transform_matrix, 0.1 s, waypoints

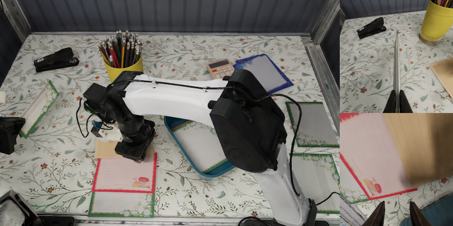R 187 53 70, -1 -4 -100, 96 -29 0, 35. L 234 359 143, 83 -23 -50, -26 -97 1, 4. Camera -129 -41 704, 57 3 -82, 2 -100 -2
right matrix: 0.294 0.956 -0.015 0.187 0.955 -0.295 -0.037 0.053 -0.040 -0.003 -0.999 0.070; gripper: 0.035
left matrix: 0.489 -0.259 0.833 0.234 -0.124 -0.966 -0.227 0.359 0.863 0.007 -0.505 0.143; gripper: 0.004

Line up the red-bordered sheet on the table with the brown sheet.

right matrix: 0.273 0.962 -0.004 0.185 0.962 -0.273 -0.024 0.054 -0.024 0.003 -1.000 0.058; gripper: 0.017
left matrix: 0.492 -0.265 0.829 0.234 -0.126 -0.964 -0.233 0.358 0.861 0.010 -0.508 0.142; gripper: 0.000
